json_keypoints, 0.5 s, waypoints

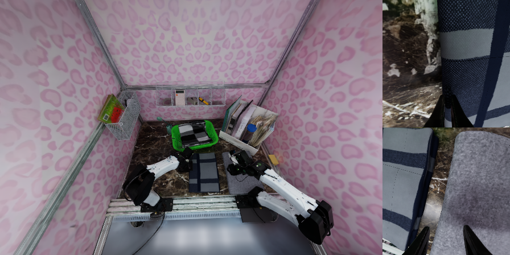R 180 -194 98, 33 24 -91, 23 -96 -17, 44. L 208 95 39, 8 -25 -96, -4 -97 25, 9. Camera -108 66 898, 64 0 -77, -3 -100 -2
{"right": {"points": [139.6, -222.9, 207.2, 172.5, -163.2, 103.3, 187.1, -224.8, 92.4]}, "left": {"points": [198.7, 125.2, 154.5, 207.9, 80.9, 42.4, 209.0, 108.7, 35.2]}}

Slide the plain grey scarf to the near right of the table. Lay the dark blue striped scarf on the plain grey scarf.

{"right": {"points": [147.0, -155.4, 193.0, 197.4, -103.6, 91.9, 195.5, -167.1, 79.2]}, "left": {"points": [198.8, 125.1, 154.6, 208.0, 85.1, 41.4, 208.8, 104.5, 36.4]}}
